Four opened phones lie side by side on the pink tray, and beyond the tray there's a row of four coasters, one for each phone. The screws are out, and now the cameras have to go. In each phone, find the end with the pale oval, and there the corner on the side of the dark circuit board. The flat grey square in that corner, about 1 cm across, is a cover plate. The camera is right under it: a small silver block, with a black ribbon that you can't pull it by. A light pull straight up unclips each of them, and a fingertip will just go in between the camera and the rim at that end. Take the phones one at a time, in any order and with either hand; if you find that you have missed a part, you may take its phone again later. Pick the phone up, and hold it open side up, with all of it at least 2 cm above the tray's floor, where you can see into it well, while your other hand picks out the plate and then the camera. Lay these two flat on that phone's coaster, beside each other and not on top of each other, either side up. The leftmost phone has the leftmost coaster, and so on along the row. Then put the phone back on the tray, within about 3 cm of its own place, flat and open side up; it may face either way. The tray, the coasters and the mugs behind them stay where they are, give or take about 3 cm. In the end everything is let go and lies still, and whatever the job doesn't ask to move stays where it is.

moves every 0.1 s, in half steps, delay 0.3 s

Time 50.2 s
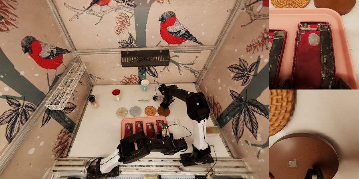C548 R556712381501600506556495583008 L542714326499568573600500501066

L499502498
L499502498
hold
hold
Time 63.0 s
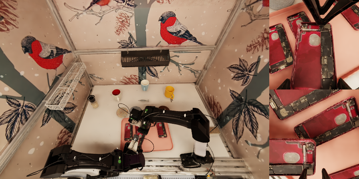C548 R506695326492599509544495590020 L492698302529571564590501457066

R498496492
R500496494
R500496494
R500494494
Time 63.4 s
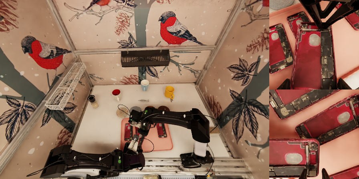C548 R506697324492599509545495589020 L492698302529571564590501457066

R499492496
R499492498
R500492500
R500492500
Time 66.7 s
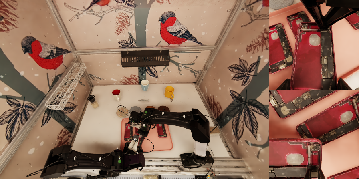C548 R506698323493599509545495589010 L492698302529571564590501457066

R500492500500500500511
R498484501501500504511
R498484501501500504507
R497484503
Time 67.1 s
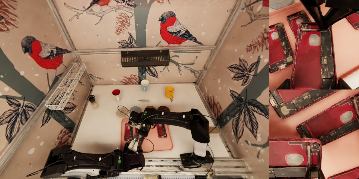C548 R506698323493599509545495589012 L492698302529572563590501457066

R497484503
R497484503
R496484501
R497484503
R497486503
R497486503
R497486503
R496486501
R496488501
R496492501
R496496501
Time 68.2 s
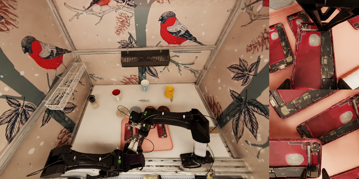C548 R506697323493599509545495589021 L492698302529572563590501457066

hold
hold
hold
hold
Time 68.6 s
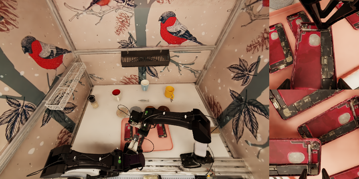C548 R506696324491599510545495589021 L492698302529572563590501457066

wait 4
R502504499
R504504499
R505504495
R505504497
R505504497
R505504497
R505504497
R505504497
R505504497
R505504497
R503502497
hold
hold
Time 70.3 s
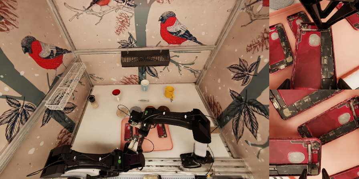C548 R506696324491599510545495589021 L492698302529571564590501457066

hold
hold
hold
hold
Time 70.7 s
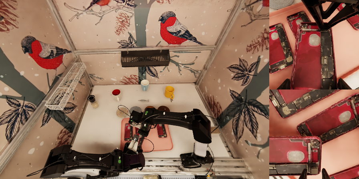C548 R507696323492599510545495589021 L492698302529571564590501457066

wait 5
R498500501500498500489
R496500501500500500489
R498502501500500500493
R498504501
R498510501499500496500
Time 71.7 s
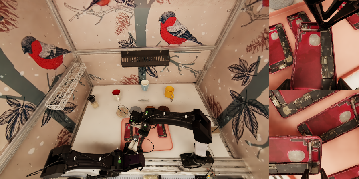C548 R507696323492599510545495589016 L492698302529571564590501457066

R500518500498500494500
R500518500498500494500
R498516501
R498516501
R499516502
R499516502
R499516502
R499514502
R499510502
R497504503
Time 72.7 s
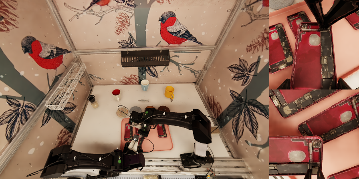C548 R506697323492599510544495589009 L492698302529571564590501457066

R497502503
hold
hold
L502498501
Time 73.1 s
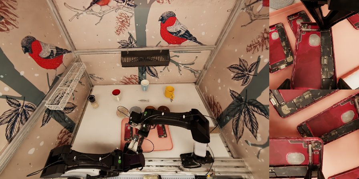C548 R506698323493599509544495589009 L491698302529572564590502457066

hold
R499490502501500502512
R499482502502500506512
R501484502502500506507
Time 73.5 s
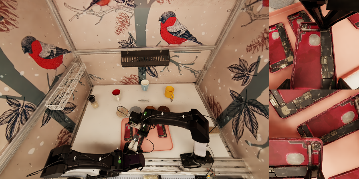C548 R506698323493599509544495589009 L491698302528572564590502457066

R502486501
R502486499
R502486499
R504486499
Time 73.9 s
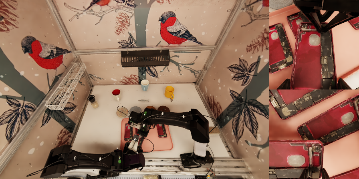C548 R506698323493599509544495589020 L492698302529571564590501457066

R504486499
R504488499
R504492499 L498502499
R504498499 L496504499
L494504500
L494504500
L496504499
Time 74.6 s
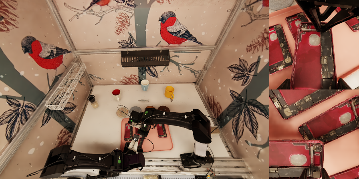C548 R506696323491599510545495589020 L492698302531571564590499457066

L496504499
L496504501
hold
hold
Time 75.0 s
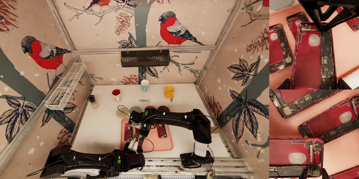C548 R506696323491599510544495589020 L492698302530571564590500457066

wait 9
R500500500500500500492
R498500501500500500492
R498500501499500498495
R500502500
R498508501
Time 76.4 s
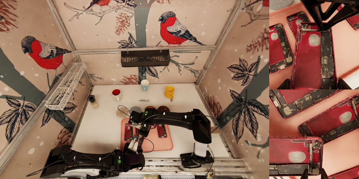C548 R506696323491599510544495589015 L492698302529571564590501457066

R498514501499500496500
R498514501
R500514500
R500514500
R500514500
R500514500
R500514500
R500514500
R500512500
R498508501
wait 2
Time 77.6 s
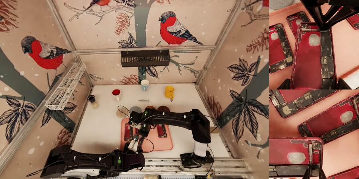C548 R506697323492599509544495589013 L492698302529571564590501457066

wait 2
R498498501500500500495
R498498501500500500495
R498498501500500500495
R498498501500500500495
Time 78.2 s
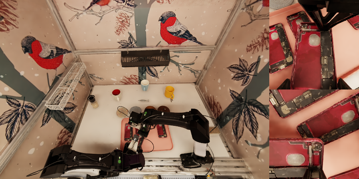C548 R506698323494599509544495589011 L492698302529571564590501457066

R498498501500500500495
R498498501501500502495
R498498501501500502508
hold
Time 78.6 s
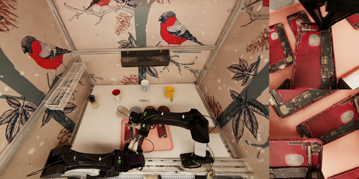C548 R506698323494599509544494589008 L492698302529571564590501457066

hold
hold
R502492499
R502484499
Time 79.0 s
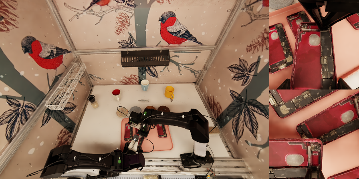C548 R506698323494599509544494589009 L492698302529571564590501457066

R502472499
R498458501
R498442501
R505432497
R517444516
R526456537499504496500
R538484573498506494500
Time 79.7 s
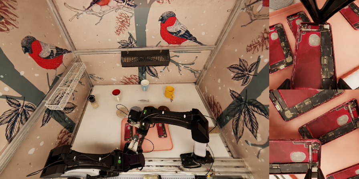C548 R504693324492599510544494589009 L492698302529571564590501457066

R545504600498508494500
R545526617496506493500
R541540618496502493500
R534542615497500495500
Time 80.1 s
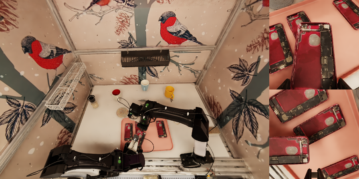C548 R505686329491599511546494588009 L492698302529571564590501457066

R532538616497500497500
R528538617499500498500
R528542617499500498500
R526554601498500499500
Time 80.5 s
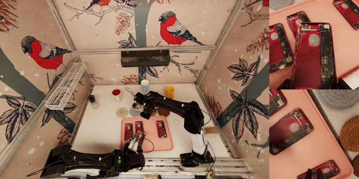C548 R513692353495599511553493584009 L492698302529571564590501457066

R525560589497500497500
R516560556
R509556535498498499500
R505548511495498497500
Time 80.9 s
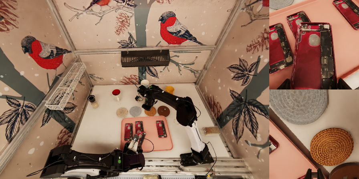C548 R517699373496599512556492582009 L492698302529571564590501457066

R502546499493498498500
R504546493490498494500
R506546490490498494500
R505540488490498494500
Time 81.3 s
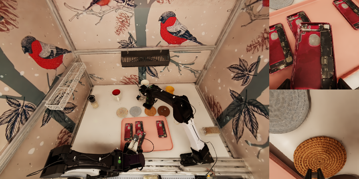C548 R520706379497599511557493582009 L492698302529571564590501457066

R505532488493498496500
R504524491493498498500
R504518491495498497500
R505518488493498498500
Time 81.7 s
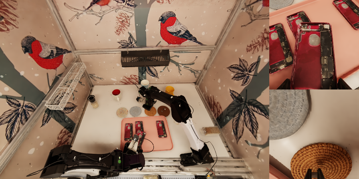C548 R519711379499600509556493582009 L492698302529571564590501457066

R505518488493500498500
R505518488493500498500
R505518488495500497500
R506514490
R503506495
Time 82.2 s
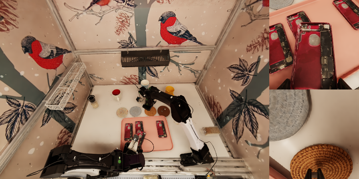C548 R519711379499600509556494582009 L492698302529571564590501457066

hold
hold
hold
R498498501500500500514
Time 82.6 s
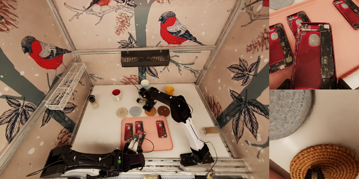C548 R520714377500600506556495583009 L492698302529571564590501457066

R499498502500500500512
R499498502500500500507
hold
R499494502
R499494502
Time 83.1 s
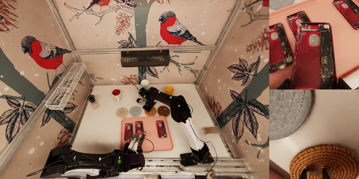C548 R520714377500600506556495583021 L492698302529571564590501457066

R500490500
R498486501502500501500
R499472502505500505500
R497458505508500506500
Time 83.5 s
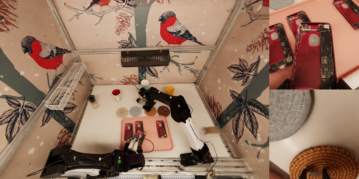C548 R520714378500600507556495583021 L492698302529571564590501457066

R496436499508498506500
R494414493508498506500
R488398460508496508500
R481392426509492510500
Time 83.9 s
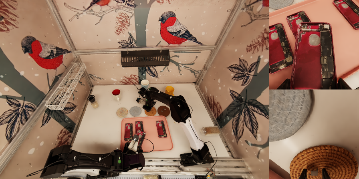C548 R520713378500600506556495583021 L492698302529571564590501457066

R475406389506490509500
R470426369504490507500
R472448367504492507500
R473460373504496507500
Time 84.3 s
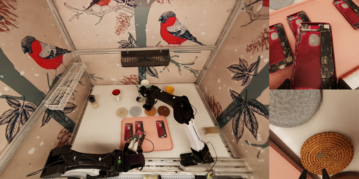C548 R519703372498600509554494584021 L492698302529571564590501457066

R470464378506498509500
R465466383507500511500
R464474392507500511500
R467484403507502511500
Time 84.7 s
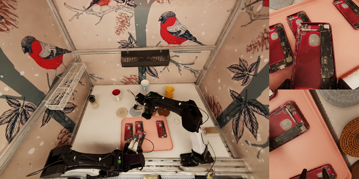C548 R515697350497600507546495589021 L492698302529571564590501457066

R473492428507504511500
R476498448506506509500
R482494470506508509500
R484492479506508509500
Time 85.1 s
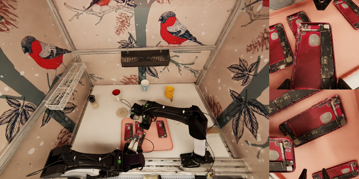C548 R510695331495600507541495591021 L492698302529571564590501457066

R490492484506508509500
R493492487506506507500
R496490493506504507500
R497486497506504507500
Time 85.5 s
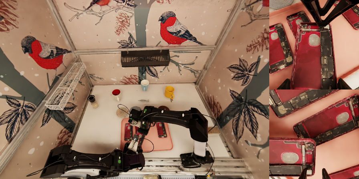C548 R507697325494600508542495591021 L492698302529571564590501457066

R499486498506504507500
R501486498505504505500
R501486498503502505500
R501484498503502505500
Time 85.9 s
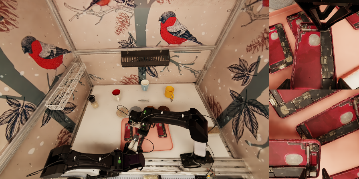C548 R506698324494600508543495590021 L492698302529571564590501457066

R499486498503502505500
R498488499503502505500
R498494499
hold
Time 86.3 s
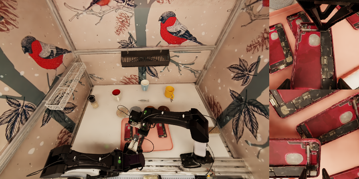C548 R506697324494599508544496590021 L492698302529571564590501457066

hold
hold
hold
hold
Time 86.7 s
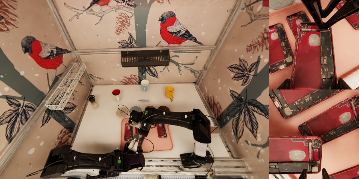C548 R506696323491599509544495589021 L492698302529571564590501457066

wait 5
R502504499499500498488
R502506499499500498488
R502510499499500496494
R502512499
R502520499498500494500
R504528499496500491500
